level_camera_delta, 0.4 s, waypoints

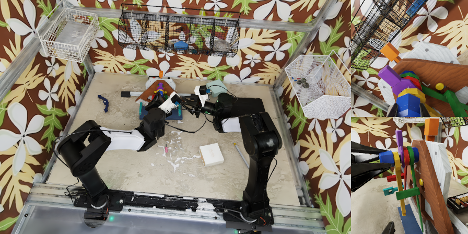R 57 700 576, -95 -3 30, 30 8 95, 34. L -51 652 566, 2 -1 100, 68 74 0, 23. Camera 876, 2 82 57, 100 -3 0

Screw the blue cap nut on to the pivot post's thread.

R500500500500500500499 L497501501500497521477
